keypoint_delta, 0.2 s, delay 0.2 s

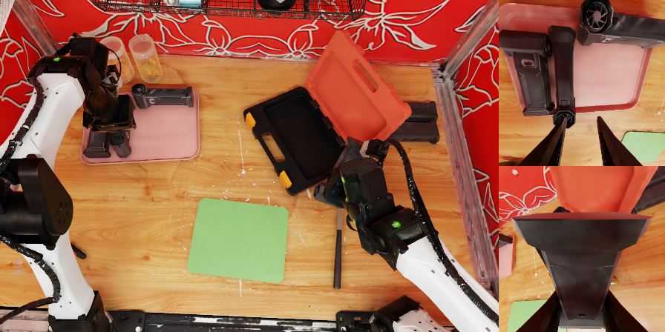R 212 719 298, -2 71 71, 93 28 -25, 50. L -286 748 441, 11 98 14, 99 -12 7, 46. Camera 852, 1 91 41, 100 -2 0

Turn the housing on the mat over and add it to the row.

R569493527565565424468541417 L491502510468508510476493515
